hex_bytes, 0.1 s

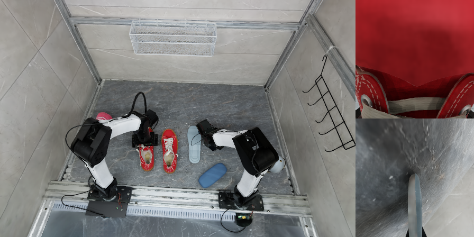R 251 904 485, 56 67 49, 24 -70 67, 4. L -170 911 432, -1 100 -4, 100 1 9, 85. Camera 938, 0 83 56, 100 0 0

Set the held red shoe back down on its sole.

800800800800800800FFF7FC7FB801808801802779
